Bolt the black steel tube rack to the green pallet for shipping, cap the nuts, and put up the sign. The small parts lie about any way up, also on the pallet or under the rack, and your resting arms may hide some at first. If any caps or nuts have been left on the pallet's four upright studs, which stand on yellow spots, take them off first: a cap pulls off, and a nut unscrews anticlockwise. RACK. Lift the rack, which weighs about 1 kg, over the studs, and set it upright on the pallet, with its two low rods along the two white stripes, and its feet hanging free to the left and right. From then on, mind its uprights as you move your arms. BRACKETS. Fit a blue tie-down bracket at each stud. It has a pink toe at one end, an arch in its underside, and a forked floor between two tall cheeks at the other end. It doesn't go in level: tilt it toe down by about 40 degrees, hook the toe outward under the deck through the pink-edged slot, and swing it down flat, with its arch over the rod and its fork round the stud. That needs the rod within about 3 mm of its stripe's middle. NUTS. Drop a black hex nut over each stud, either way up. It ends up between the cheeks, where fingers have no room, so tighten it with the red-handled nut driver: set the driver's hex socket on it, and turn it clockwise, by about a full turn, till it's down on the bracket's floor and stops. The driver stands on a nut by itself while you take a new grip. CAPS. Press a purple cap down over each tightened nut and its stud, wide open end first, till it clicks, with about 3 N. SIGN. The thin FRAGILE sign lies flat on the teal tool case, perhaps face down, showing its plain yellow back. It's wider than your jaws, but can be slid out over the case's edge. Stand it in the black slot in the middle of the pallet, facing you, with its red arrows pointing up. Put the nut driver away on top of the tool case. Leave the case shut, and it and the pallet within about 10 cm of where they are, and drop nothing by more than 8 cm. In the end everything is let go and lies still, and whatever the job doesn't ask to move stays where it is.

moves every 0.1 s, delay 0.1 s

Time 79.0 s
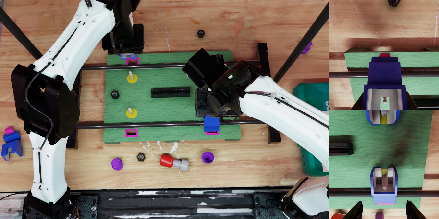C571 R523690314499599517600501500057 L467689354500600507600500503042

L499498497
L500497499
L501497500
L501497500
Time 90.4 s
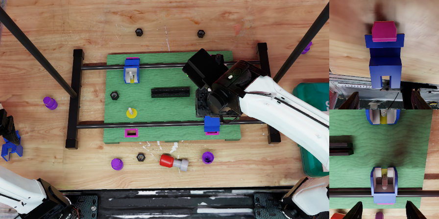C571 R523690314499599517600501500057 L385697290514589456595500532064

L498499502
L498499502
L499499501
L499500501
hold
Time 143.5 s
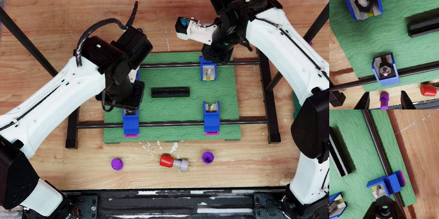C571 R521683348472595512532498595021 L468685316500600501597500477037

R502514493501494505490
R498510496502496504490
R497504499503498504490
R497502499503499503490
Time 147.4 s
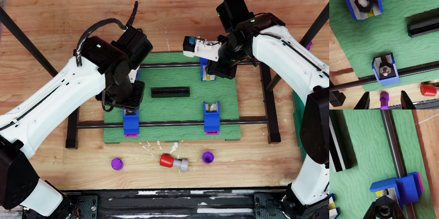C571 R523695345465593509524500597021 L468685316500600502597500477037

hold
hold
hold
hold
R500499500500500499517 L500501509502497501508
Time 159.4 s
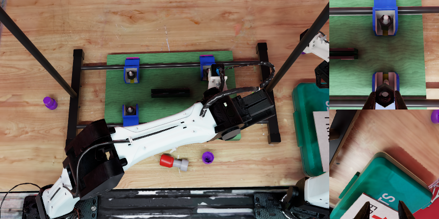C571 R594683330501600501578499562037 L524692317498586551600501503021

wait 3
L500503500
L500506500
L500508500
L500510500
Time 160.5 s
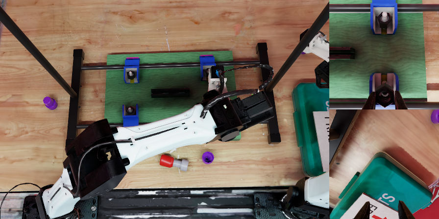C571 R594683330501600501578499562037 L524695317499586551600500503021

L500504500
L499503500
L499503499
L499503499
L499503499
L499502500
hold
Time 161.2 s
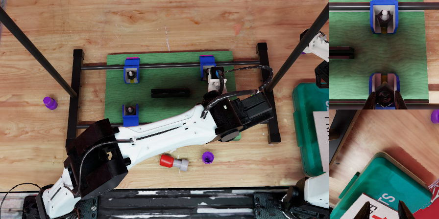C571 R594683330501600501578499562037 L524696317498586551600500503021

hold
hold
L500500500499500500517
L500500500499500500517
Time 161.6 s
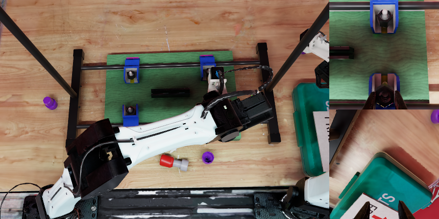C571 R594683330501600501578499562038 L524696317498586551600500503024

L500500500499500500513
hold
hold
hold
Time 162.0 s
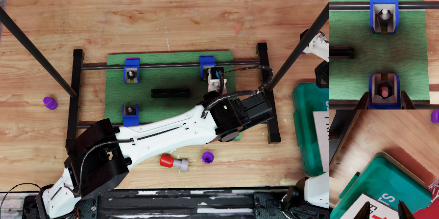C571 R594683330501600501578499562038 L524696317498586551600500503037

R497499494500506502516
R494497487500512504516
R487493469501525508509 L497492494499500502500
R481487455502536511500 L494484489498500503500
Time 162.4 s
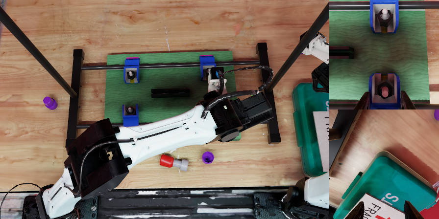C571 R592683328499600501581501558053 L524696317498586551600501503037

R471484439502543514500 L493471485498500503500
R463482431502546515500 L495460481
R452487433500534515500 L484456480496497499500
R445491439499522514500 L471455480492494496500
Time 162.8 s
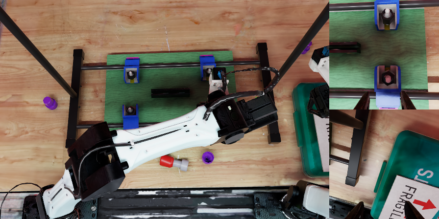C571 R583677306489599510597509521053 L523689312495587549600505502037

R438496452494501511500 L444457481487488493500
R433500460490486510500 L425456483484483490500
R431503471483472506500 L408460485484478489500
R432506478480465501500 L406465486484476487500
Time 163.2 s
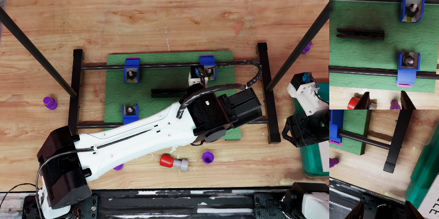C571 R565676293480598507594517531053 L508680307495592538599501512037

R429508484479461495500 L407473484486474485500
R426508491482459491500 L409478482488473484500
R421510495490461487500 L410480483493470481500
R420510496497463486500 L412480484496468480500
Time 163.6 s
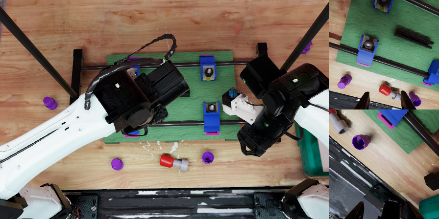C571 R540680287491597477570523568053 L477671305499597526591490540037

R419514499505468487500 L412482489502467481500
R420517503510471488500 L412485494505466482500
R422521504515476492500 L418491501508469488500
R421524504518479495500 L425493506509473492500
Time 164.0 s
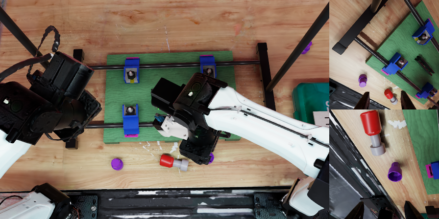C571 R508685283512597481535514593053 L442664303505595532558471576037

R439529504516486498500 L449496507507483496500
R454532505513491500500 L466498506506490498500
R480532507509497498500 L487498505505498499500
R493530509506500498500 L496498504505502499500
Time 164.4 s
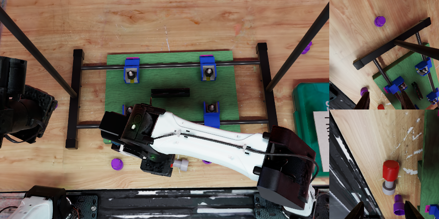C571 R492693280514599493521504598053 L427663304500594534542469585037

R500523507504501497500 L500497503505502499500
R502517505503501497500 L500497503505502499500
R500511505502501497500 L500497503505502499500
R500509505502501497500 L500497503505501499500
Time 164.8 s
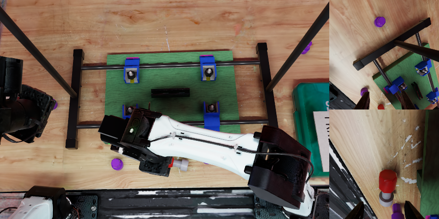C571 R491697281513599495521502598053 L426663304501594535542468585037

R502508504502501497500 L500497503504501499500
R502509504502501496500 L501498502
R502507504501501497500
R501505503
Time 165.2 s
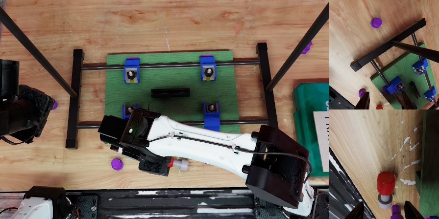C571 R492699282515599496521500598053 L427662305502592538543464583037

hold
hold
R499498500
R499498500
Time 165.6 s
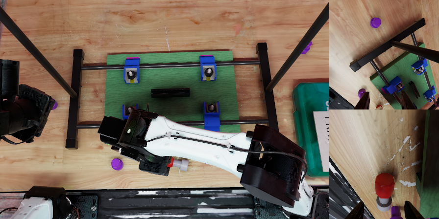C571 R492700282516599497521500598053 L427663305503592538543464583037

R499498500
hold
R499498500
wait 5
R500507500500501500500
R499514500501503501500
R500522500
R502530499
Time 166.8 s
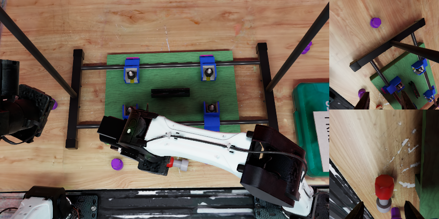C571 R491701283515599497522499597053 L427662305503592538543464583037

R504529499500501499500
R503527500
R502520500
R501514500
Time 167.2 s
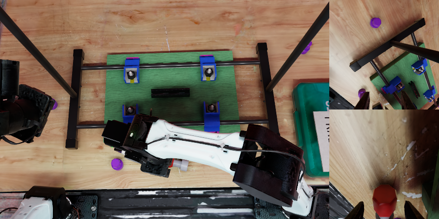C571 R492707282516599497524499597053 L427662305503592538543464583037

R501509500500500500465
R502508499499500499465
R503508499499500499481
R503508499499500498490
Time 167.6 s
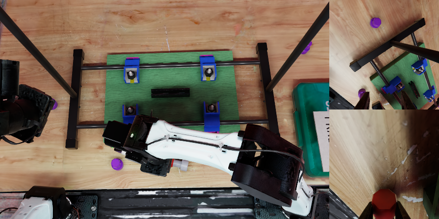C571 R492708282515599497524499597029 L427662305503592538543464583037

R503508499499500499490
R503508499499500499490
R503507499
R503507499
R504498499
R505490498499500498490
R501477505505500501490
R496464512510500505490
R483451531525503520490
R472440548539505533490
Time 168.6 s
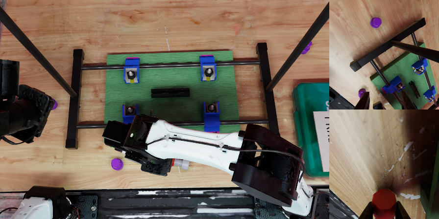C571 R492706285514599503524494597029 L427663305503592538543464583037

R472434555547510542490
R473435557550514546490
R477440554547519547490
R480441553545523549490
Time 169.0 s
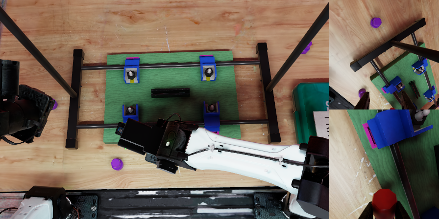C571 R490694296485591538536470588029 L427663305503592538543464583037

R483438550542526553490
R487434548539528556490
R492433544535530558490
R497433543533531560490
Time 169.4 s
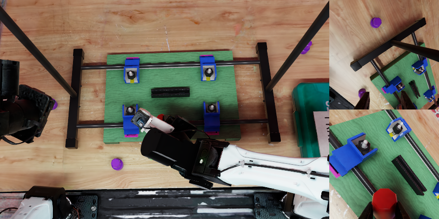C571 R490690305467565568563462567029 L427663305503592538543464583037

R503437545529532561490
R509438546528533562490
R513453544524531554490
R519468540520528546490
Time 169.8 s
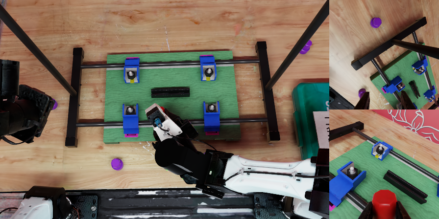C571 R489687311461537584586481548030 L427663305503592538543464583037

R519490524513519530490
R509497510508511519490
R503496505505506514490
R502503503503504508490
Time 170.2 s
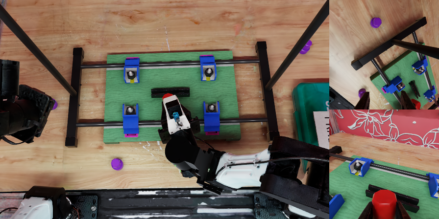C571 R494689319471520594596498530030 L427663305503592538543464583037

R503503502502502505490
R502503501501501503490
R502503500
R501503499
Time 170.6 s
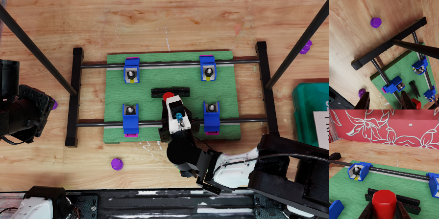C571 R494689320472516595596502528030 L427663305503592538543464583037

R501503499
R501503499
R501503500
R501503500
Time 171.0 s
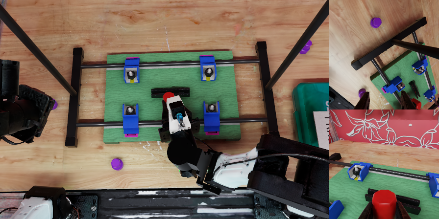C571 R494689320472516595596502528030 L427663305503592538543464583037

R501503499
R501503499
R500503499
R501503500
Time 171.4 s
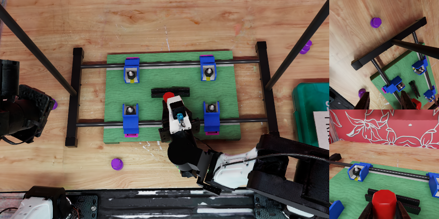C571 R495689320472516595596503528030 L427663305503592538543464583037

R500503500
R500503500
R501503500
R501503500
R501503500
R501503500
R501503500
R501503500499500499521
R501503500499500499521
R500500500500501499515
R496486502503501505500
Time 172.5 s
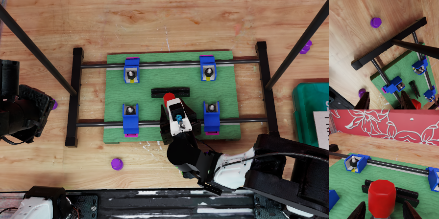C571 R496694319473521594596497529049 L427663305503592538543464583037

R494480503504501508500
R494480503504501508500
R495481503504501507500
R496484502503501506500
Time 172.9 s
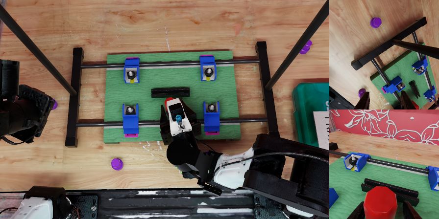C571 R495694319472520594596498529049 L427663305503592538543464583037

R502487495502502502500
R507489488501502499500
R512489477499502495500 L507500498498502500516
R516494466498500491500 L515500495497503499516
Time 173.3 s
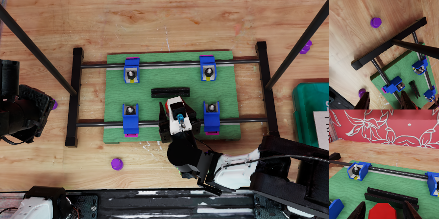C571 R495686317473516595596503527049 L427663304503592538543464583044

R523504467495498483500 L535498489493509498509
R529512474492497477500 L551496484489514498500
R538524487485494469500 L568495487485521501500
R546533494479490462500 L575497491483524505500
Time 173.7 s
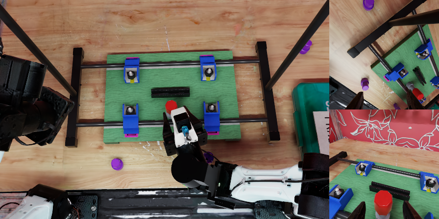C571 R499681310471520593595497531049 L440662301509595531556470577052

R555540497471487460500 L577501504483526510500
R563545499465487460500 L576505516484527513500
R567542492458487465500 L572509527488527512500
R566535486453488471500 L569512532491528511500
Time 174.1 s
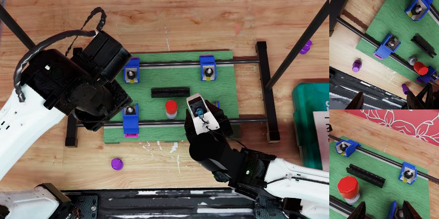C571 R515683314474545586591480537049 L468663306508599511579487560052

R567525480449492481500 L563517531493527508500
R567519474447496489500 L560519529494526507500
R562514473450501497500 L543527520495521505500
R554508473456505503500 L529534512496515504500
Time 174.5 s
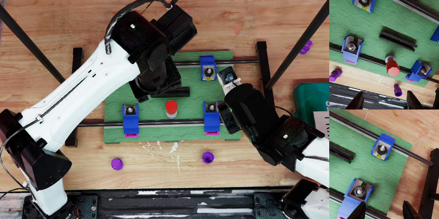C571 R539682319486579559591486540049 L493669320503600506593495536052

R538507479468504504500 L509534500496509504500
R525507486478503504500 L503531497496506503500
R510509486484499502500 L501524496497504502500
R501508486488497502500 L502514498498503501500
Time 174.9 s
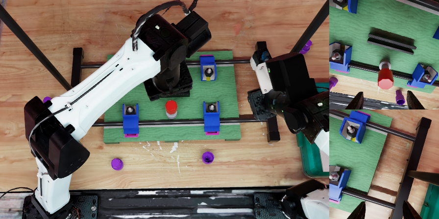C571 R551680319488588545595496532049 L494678320500600502595500530052

R497508487491497501500 L504506499
R498507488492497501500 L503504498
R499507489493498500500 L502504498
R499507490493498500500 L502504498
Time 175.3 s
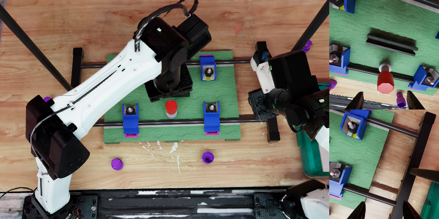C571 R551681318487590541594499534049 L495679320500600502596500529052

R499506492494498500500 L501504498
R499504494496499500500 L501504498
R500501497 L501504498
L500504498
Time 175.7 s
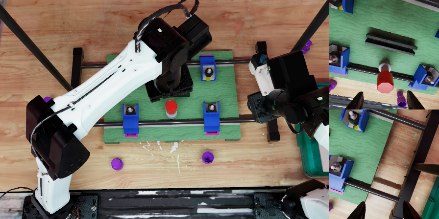C571 R551682316486592537594500535049 L495679320500600502596500528052

L500503499
L500502499
hold
hold
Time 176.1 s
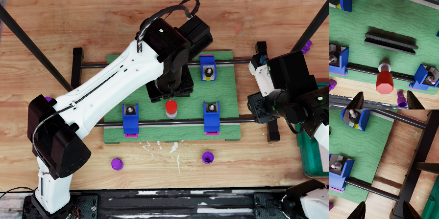C571 R551682316486592536594500535049 L495680320499600501596500528052

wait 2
L501504496
L503507493501501499500
L505514489
L507514489502501498500
L507510494504500496500
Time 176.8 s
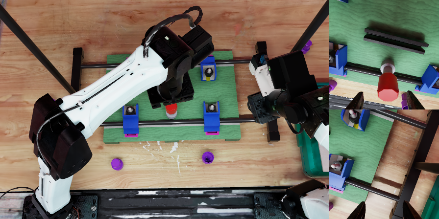C571 R551682316486592536594500535049 L495686316496600497597505526052

L506505499505499495500
L504501503505498494500
L503499504505498495500
L503494504504498495500
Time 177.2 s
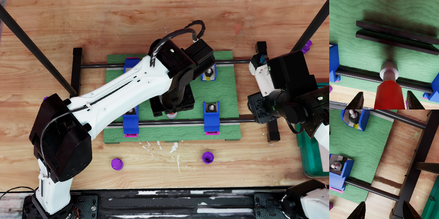C571 R551682316486592536594500535049 L496694314495600497597506524052

L503490504504498495500
L503487504504498495465
L502487503504498496465
L501487503504498496480
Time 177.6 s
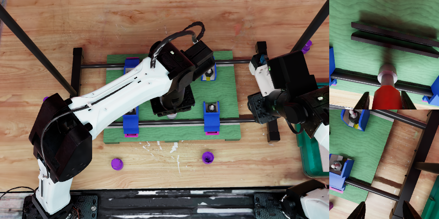C571 R551682316486592536594500535049 L496694314496600497597504524030

L500487502503498497488
L500488502503498497488
L501491502502498498488
L501496502
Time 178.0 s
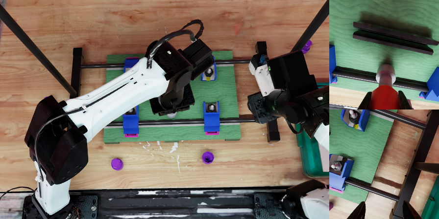C571 R551682316486592536594500535049 L496692314499600499597501525030

hold
L498492499499500501490
L495483496498500503490
L493470497499495502490
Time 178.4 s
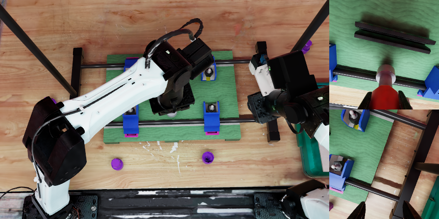C571 R551682316486592536594500535049 L496690314499600500597501526030

L492462499499490501490
L479466500499475501490
L467470501498461501490
L454477501498449502490
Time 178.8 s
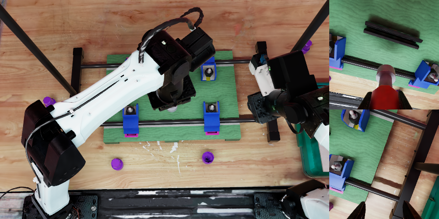C571 R551682316486592536594500535049 L494679316501600501591499542030

L449483501497443502490
L448491498496441502490
L449496499496440502490
L455502499497447501490
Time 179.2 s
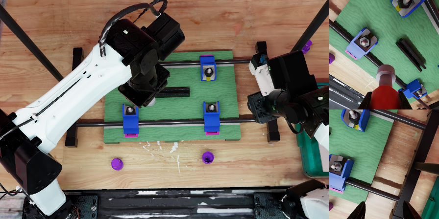C571 R551682316486592536594500535049 L481674317501600502560498580030

L461506500498453500490
L474514499499469501490
L485519500499481501490
L494516501499490501490
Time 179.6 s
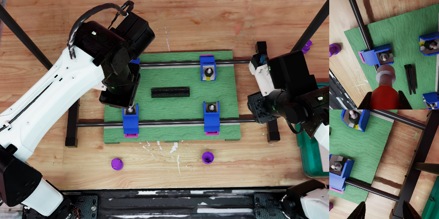C571 R551682316486592536594500535049 L469676316500600500519500598030

L497511503500495501490
L498505504500497500490
L497504503
L496503501
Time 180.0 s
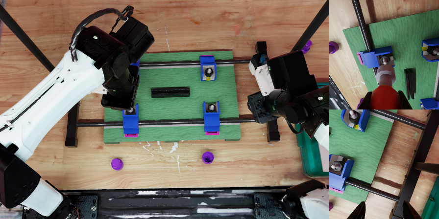C571 R551682316486592536594500535049 L470677316501600501516499599030

L495503501
L496503500
L497503500
L498503499
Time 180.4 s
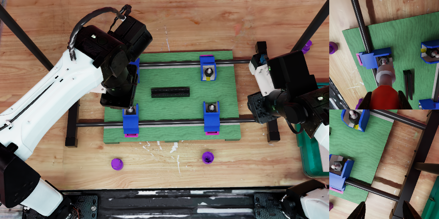C571 R551682316486592536594500535049 L469678317501600501514499599030

L499502499
L499502499
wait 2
L502504499
L504507498
L503509498
L504510500
L504509501
